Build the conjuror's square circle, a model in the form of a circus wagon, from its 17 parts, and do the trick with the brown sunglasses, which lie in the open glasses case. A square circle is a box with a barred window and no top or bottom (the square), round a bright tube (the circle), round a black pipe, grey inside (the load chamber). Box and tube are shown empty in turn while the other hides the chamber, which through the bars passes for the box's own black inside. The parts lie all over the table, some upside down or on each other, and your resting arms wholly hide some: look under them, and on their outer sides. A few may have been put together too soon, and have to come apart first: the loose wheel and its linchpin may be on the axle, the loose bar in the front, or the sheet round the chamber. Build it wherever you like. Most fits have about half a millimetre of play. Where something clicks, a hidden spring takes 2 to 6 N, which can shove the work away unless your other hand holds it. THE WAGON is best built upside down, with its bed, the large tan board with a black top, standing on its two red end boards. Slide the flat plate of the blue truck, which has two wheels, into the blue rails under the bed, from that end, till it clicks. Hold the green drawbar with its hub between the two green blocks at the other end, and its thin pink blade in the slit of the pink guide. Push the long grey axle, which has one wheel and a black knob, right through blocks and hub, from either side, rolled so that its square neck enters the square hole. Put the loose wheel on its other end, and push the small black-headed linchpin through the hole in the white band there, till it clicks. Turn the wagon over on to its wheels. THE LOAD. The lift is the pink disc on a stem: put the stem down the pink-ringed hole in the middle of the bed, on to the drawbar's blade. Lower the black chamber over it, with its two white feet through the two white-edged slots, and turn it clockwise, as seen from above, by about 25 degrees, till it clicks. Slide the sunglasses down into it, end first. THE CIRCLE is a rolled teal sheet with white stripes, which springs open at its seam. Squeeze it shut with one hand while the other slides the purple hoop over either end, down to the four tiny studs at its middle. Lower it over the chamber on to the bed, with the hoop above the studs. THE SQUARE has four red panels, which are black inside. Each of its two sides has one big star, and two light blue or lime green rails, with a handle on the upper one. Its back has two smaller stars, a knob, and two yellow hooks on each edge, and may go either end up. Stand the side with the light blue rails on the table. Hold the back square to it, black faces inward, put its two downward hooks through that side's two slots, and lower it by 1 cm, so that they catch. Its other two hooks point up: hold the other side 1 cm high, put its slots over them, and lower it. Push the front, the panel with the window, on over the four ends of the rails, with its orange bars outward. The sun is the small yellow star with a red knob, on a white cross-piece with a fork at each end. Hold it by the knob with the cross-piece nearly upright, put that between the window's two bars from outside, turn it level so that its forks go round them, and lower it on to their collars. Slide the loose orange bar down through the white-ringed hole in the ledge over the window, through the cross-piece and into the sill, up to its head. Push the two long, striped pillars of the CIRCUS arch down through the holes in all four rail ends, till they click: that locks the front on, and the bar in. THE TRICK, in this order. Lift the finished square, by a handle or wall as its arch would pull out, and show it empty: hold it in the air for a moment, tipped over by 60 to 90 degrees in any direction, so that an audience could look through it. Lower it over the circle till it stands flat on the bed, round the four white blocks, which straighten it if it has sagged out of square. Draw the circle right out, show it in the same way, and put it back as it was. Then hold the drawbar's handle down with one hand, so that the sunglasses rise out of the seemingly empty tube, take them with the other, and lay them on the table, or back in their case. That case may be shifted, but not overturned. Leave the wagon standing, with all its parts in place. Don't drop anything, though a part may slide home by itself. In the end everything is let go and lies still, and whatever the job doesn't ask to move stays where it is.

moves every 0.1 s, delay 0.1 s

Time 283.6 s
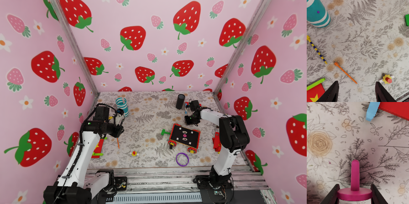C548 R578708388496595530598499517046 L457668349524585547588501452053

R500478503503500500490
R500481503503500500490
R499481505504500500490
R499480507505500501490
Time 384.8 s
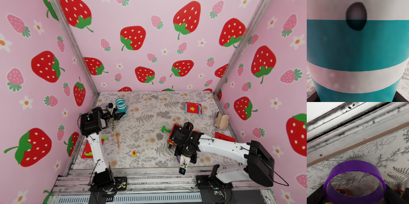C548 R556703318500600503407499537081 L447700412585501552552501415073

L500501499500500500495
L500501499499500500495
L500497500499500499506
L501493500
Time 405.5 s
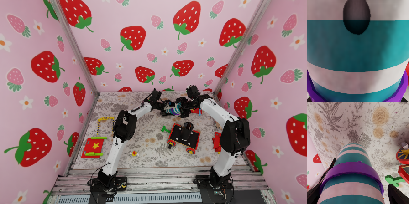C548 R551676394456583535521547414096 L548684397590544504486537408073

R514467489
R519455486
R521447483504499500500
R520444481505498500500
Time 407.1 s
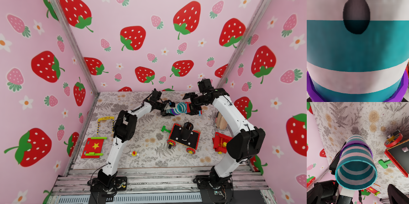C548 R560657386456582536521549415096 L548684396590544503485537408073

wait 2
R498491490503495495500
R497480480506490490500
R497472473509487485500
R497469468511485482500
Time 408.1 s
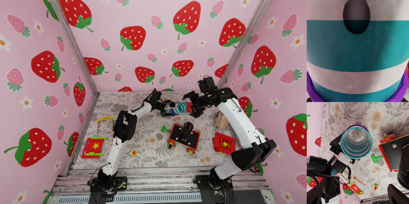C548 R557643372463583542550555433096 L548684396590544503485537408073

R503505475508487479500 L501485497500500498500
R504509478506489481500 L502470495501501496500
R504511482506491482500 L503457492502501495500
R504513483505491483500 L502446491502502494500
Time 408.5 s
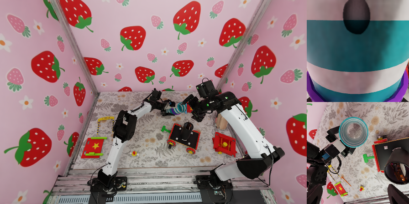C548 R556641364470584545566552446096 L548680396590543504487538408073

R503511483506491483500 L502441489502502493500
R503510484507492484500 L503443488501503493500
R503510483507492484500 L503447485499504493500
R503510484507492484500 L504449484499504493500
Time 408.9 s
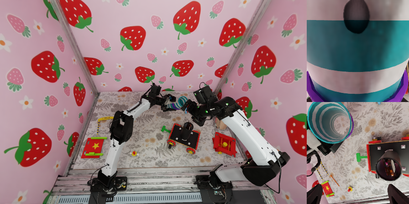C548 R556642358474584547576547456096 L548665396593537507490543410073

R503510486508492484500 L504451483498504494500
R503511486508492484500 L505450481498505494500
R503511485508492484500 L505448480498505493500
R502509487508493484500 L505449479497505493500
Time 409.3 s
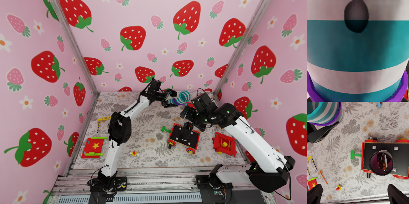C548 R555643350479584551587540470096 L549649394595531506491545411073

R502509487509493484500 L506452474494506493500
R503510486509493484500 L508454469492506493500
R505511486508493484500 L509459466491507494500
R505509485509493483500 L511466459487508494500
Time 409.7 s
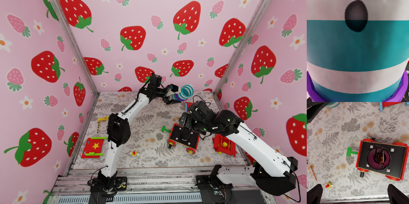C548 R554644345482582554593533482096 L551637389597525503492543410073

R504509484510492482500 L513471455484509494500
R505510487509493484500 L512480460485508495500
R506510485510493483500 L513490460483508495500
R506509483511492481500 L514498460482508495500
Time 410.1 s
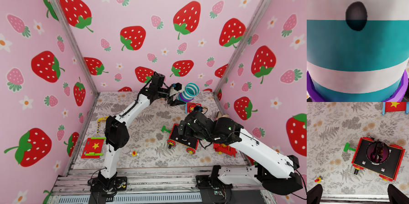C548 R553646337485579559598521497096 L555628376598519493487530406073

R504509478513490479500 L514506461482508495500
R505510478514490479500 L514505463484508494500
R508508489511496484500 L512504468488507493500
R510505499509501489500 L510503472490506493500
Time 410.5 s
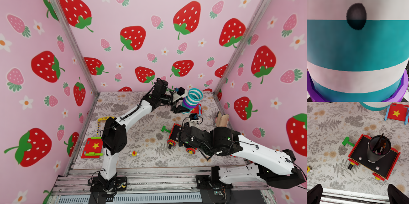C548 R551647329486576563599507514096 L559632366598515484482513402073

R510502506507505494500 L508503476493505493500
R508503506505504495500 L507504478494505493500
R506504505504504496500 L506506481496504493500
R505504505504503496500 L505507484497503493500
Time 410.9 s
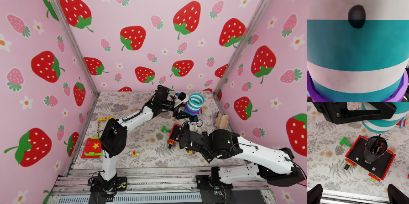C548 R552647328489574566599502514096 L562637358597508479479503402073

R504503504503503496500 L504507487499503494500
R502502502502502497500 L503505489500502494500
L503502490501502495500
L502502492501501496500
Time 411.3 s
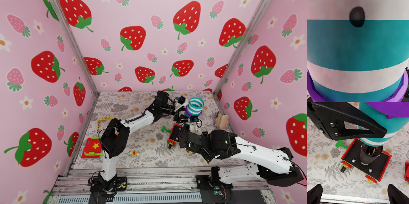C548 R554648330494573568599498511096 L563641355597504477477501403073

L502502493501501497500
L502504493500501497500
L502507493
L503508493499501498500
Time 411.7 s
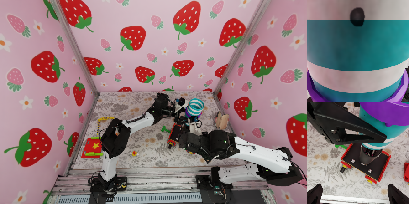C548 R554648330494572569599498511096 L563641354597502477477501403073

L503508494
L502506496
L502506497
L502506498
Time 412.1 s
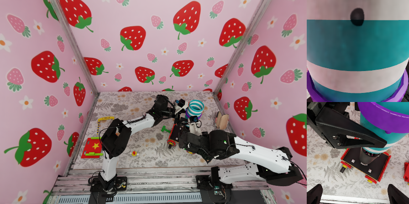C548 R553648330494572569599498511096 L563642353597500476476501403073

L502506498
L502507498
L502507498
L502506499
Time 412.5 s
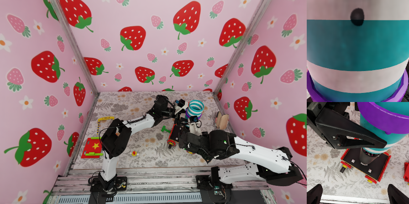C548 R553648330494572569599498511096 L563642352597500476476501403073

L501504500
L501503502
L501503502
L501503502
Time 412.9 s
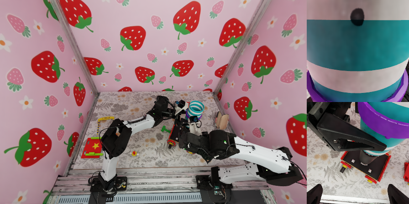C548 R553648330494572569599498511096 L563643352597500475475501403073

L500503502
L500503501
L500503501
L500502501
L500502501
L500502501
L500502501
L500502501
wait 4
L501503500
L501506500
L501508500
L502510500
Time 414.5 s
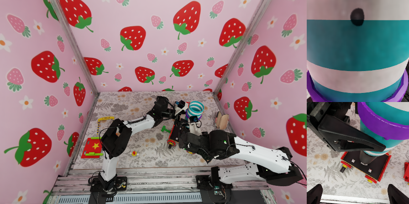C548 R553648329494573568599498511096 L563644352597500475475501403073

L502508501
L502505500
L502502500
hold
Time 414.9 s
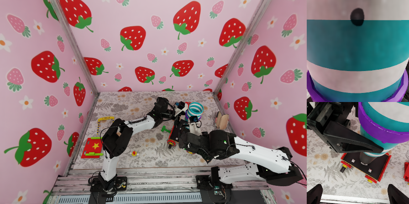C548 R553648329494573568599498511096 L563646352597500476476501403073

hold
hold
hold
hold
hold
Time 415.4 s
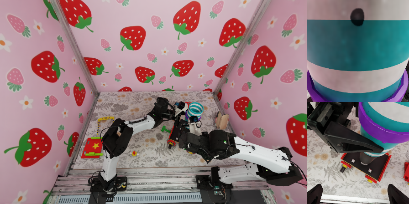C548 R553648329494573568599498511096 L564646352597500476476501403073

hold
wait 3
L500505500
L500510500
L500515500
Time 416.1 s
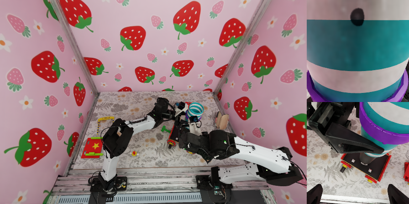C548 R553648329494573568599498511096 L564647352597500475475502403073

L500517500
L500515500
L499508500
L499506499
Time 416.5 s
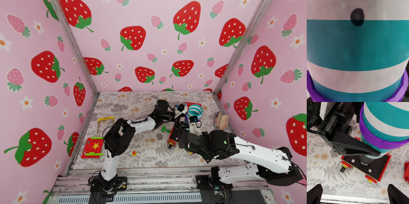C548 R553648329494573568599498511096 L564651352597500475475501403073

L499507499
L499510499
L500512500
L500509500
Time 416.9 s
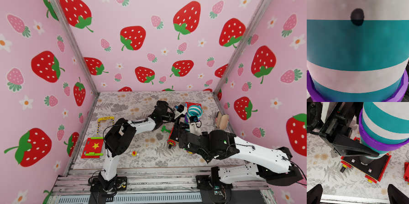C548 R553648329494573568599498511096 L564652352597500475475501403073

L500506500
L499503499
L499502499
L499503499
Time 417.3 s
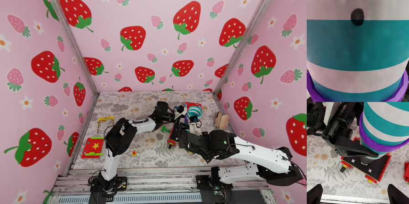C548 R553648329494573568599498511096 L564654352597500475475502403073

L499503499
L499503499
hold
hold
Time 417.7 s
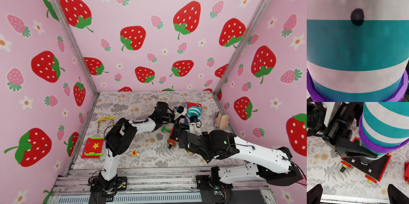C548 R553648329494573568599498511096 L564654352597500475475501403073

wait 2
L500510500
L500520500
L500530501
L501535501
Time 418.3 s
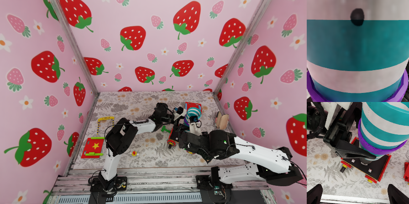C548 R553648329494573568599498511096 L564658351597500475475501403073

L501534501
L501529501
L500525501
L500521501502500497500
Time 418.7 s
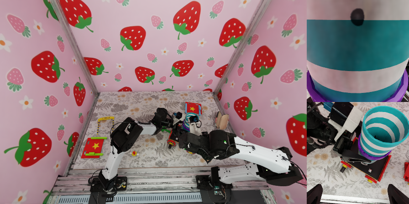C548 R553648329494573568599498511096 L564670352597501475476499403073

L500517501
L500510501
L500507501
L500506501
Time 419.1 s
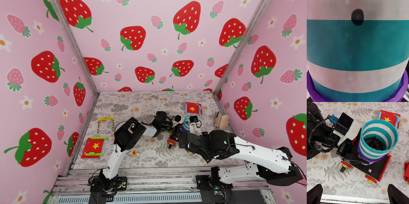C548 R553648329494573568599498511096 L564676352597500476476500403073

L500509501
L500512500
L500512500
L500511500
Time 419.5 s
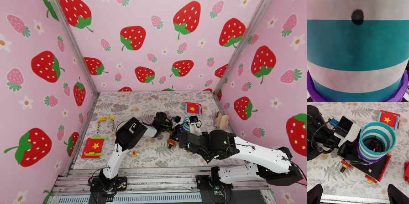C548 R553648329494573568599498511096 L564678352597499476476502403073

L500509501
L500507501
L500505500
L499503500
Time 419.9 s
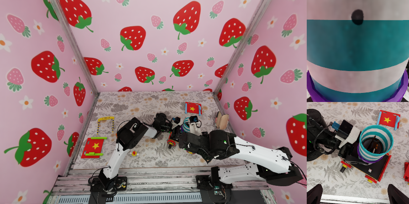C548 R553648329494573568599498511096 L564680352597499476476502403073

L499503500
L500503500
L500502501
L500502501
L500502501
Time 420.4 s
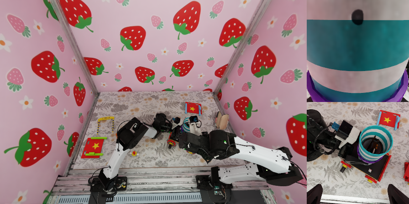C548 R553648329494573568599498511096 L564681352597499476476502403073

hold
hold
hold
hold
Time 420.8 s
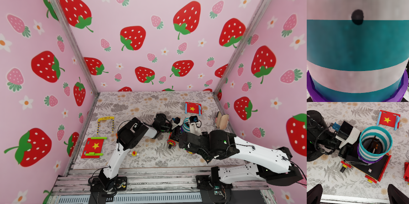C548 R553648329494573568599498511096 L564681352597500476476501403073

hold
L500502500
L500505499
L500507499
L500509499501500501500
L500506499
L499503499
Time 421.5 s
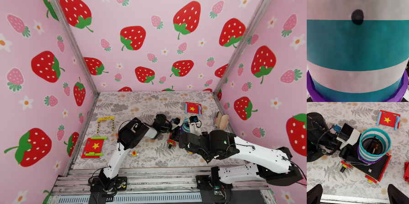C548 R553648329494573568599498511096 L564683352597500476476500403073

L500502499
L499503499
L499503499
L500502499
L500502499
L499502500
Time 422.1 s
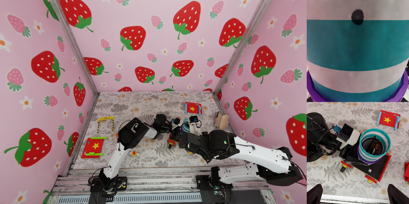C548 R553648329494573568599498511096 L564683352597500476476502403073

L499502499
hold
hold
hold
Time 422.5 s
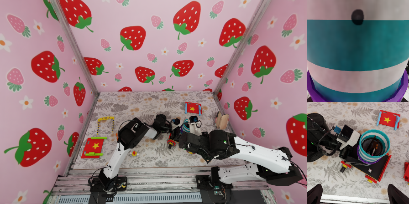C548 R553648329494573568599498511096 L564684352597501476476501403073

hold
hold
L500499500500500500523
L500499500500500500523
L500499500500500500514
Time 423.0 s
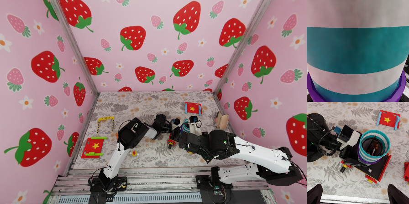C548 R553648329494573568599498511096 L564684351597501476476501403095

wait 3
L494495502
L488492503
L481489504
L477485506
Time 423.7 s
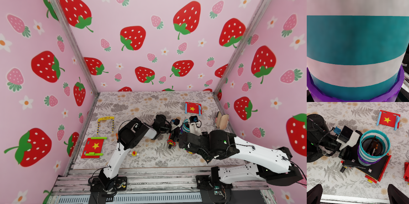C548 R553648329494573568599498511096 L562685351597502476476499403095

L477482506
L484485502
L487489499
L489491498
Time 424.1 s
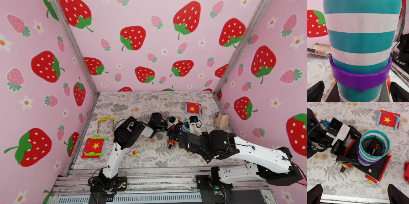C548 R553648329494573568599498511096 L557682354597501478478500403095

L488490499
L487488501
L487488500
L488489500
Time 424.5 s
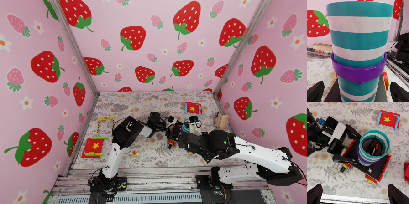C548 R553648329494573568599498511096 L553681355597501477477500403095

L489490500
L492491499
L494492498
L496493497
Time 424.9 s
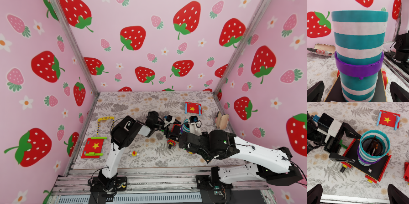C548 R553648329494573568599498511096 L552680355597501477477500403095

L497493497
L497493498
L497493498
L497494498
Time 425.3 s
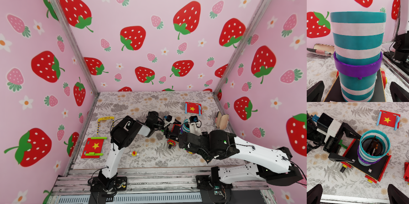C548 R553648329494573568599498511096 L551680355597501476476501403095

L498496499
hold
hold
hold
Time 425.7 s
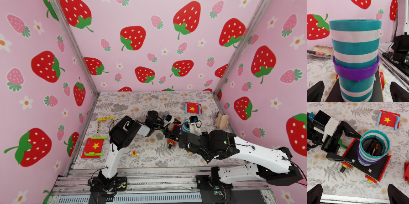C548 R553648329494573568599498511096 L551678354597500475475501403095

hold
hold
R508498513499501500493 L490499500498496503500
R516496525498502500493 L479497499497492506500
R522493535497503500486 L472495499497489508500
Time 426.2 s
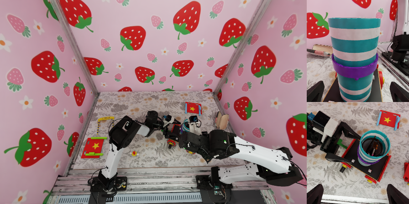C548 R555648331495573568599497510092 L549679354597502476476499403095

R521492536497501501486 L471493503497486509500
R517492536497498501486 L472498504496486510500
R513490536498497502486 L472505504495486512500
R512488537498496502486 L471508504494485513500
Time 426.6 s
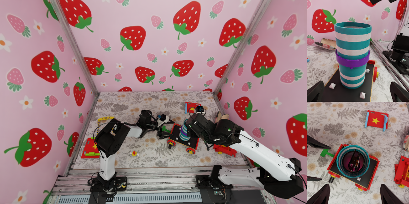C548 R566647345503576565600497500068 L538674352599510489489495401095

R511488538498496502486 L470508503494485513500
R511489539498496502486 L470508502493485513500
R511491539498496502486 L470508503493485513500
R512491540499496503488 L469509503493485513500
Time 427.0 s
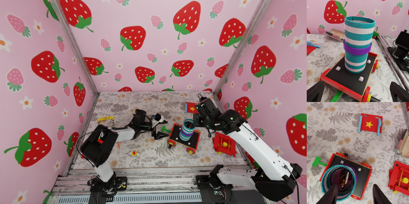C548 R572645355505579561600496497050 L529673352598519500502491400095

R512491540500496503493 L469510502493486513500
R513496540500497503500 L468510501492486514500
R513499541500497503500 L467510501492486514500
R514503541500498503500 L467510500492486514500
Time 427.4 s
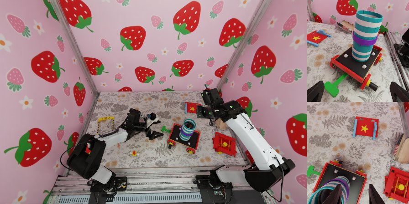C548 R579645367506581558600497495041 L519671352595529513517488402095

R513508540501498503500 L466512499491486514500
R513512539502498503500 L466512498491486514500
R512514537502498502500 L466513498491486514500
R512520536502499502500 L466511498491486514500
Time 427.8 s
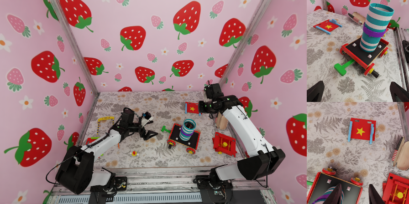C548 R586651379506583555600497493041 L508670352588541525534485407095

R512527535 L466510498491486514500
R512530533501499502500 L466508499491486514500
R513532533501500502500 L466504500493486513500
R513531535 L466500501494487513500
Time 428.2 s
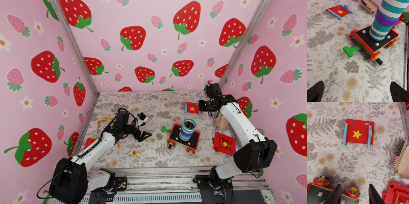C548 R590659386507585553600497491041 L498672350579552532546483413095

R513532534502500502500 L466498501494487513500
R514532534502500502500 L466497501494487513500
R514532534502501502500 L465498501494487513500
R515532533502501502500 L465499500494487513500
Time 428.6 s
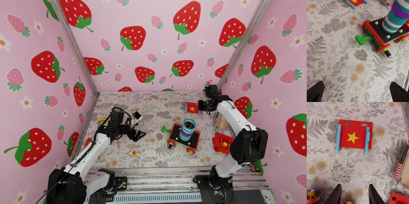C548 R595670395509586551599497489041 L488671350568562539559485421095

R515532532501501502500 L465499499494487513500
R516533532 L465498499494487513500
R515532532501500502500 L465497499494487513500
R516529533502501502500 L464496499494486513500
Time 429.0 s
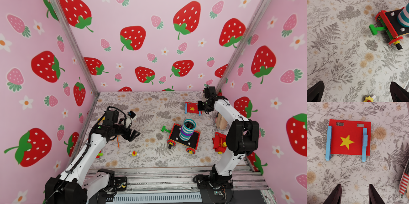C548 R600684403510588547599497486040 L477670350553572544572488432095

R516526535503501502500 L464496499494487513500
R515521535504501502500 L466496499495487512500
R512512529505500502500 L474497500496491510500
R510510525505500501500 L478498499496492508500
